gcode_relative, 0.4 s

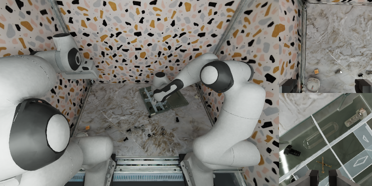R 495 -81 82, 3 1 -100, 97 -26 3, 13. L 390 406 383, -1 0 -100, 3 -100 0, 78. Camera -131 68 894, 65 -1 -76, 0 -100 1

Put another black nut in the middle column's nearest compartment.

T1 G91 G1 X-96.7 Y23.8 Z-0.5 A0.1 B0.4 C7.3 S36.4
